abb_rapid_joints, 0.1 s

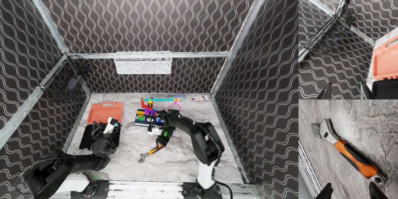R joints 30 110 76 -65 -28 -35, 234 -84 67, -35 34 -87, 80 -38 -47, 54. L joints -37 80 13 81 -72 70, 295 285 220, 81 59 8, 38 -42 -83, 43. Camera -82 -44 870, 66 4 -75, 3 -100 -3
T_ROB_R: MoveAbsJ [29.7,109.7,75.6,-64.6,-27.5,-34.8], vmax, fine, tool0;
T_ROB_R: g_MoveTo 53.9;
T_ROB_L: MoveAbsJ [-37.5,79.5,13.3,81.5,-72.2,69.9], vmax, fine, tool0;
T_ROB_L: g_MoveTo 43.5;

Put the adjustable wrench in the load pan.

T_ROB_R: MoveAbsJ [27.2,109.4,73.8,-62.5,-32.6,-52.7], vmax, fine, tool0;
T_ROB_R: g_MoveTo 54.3;
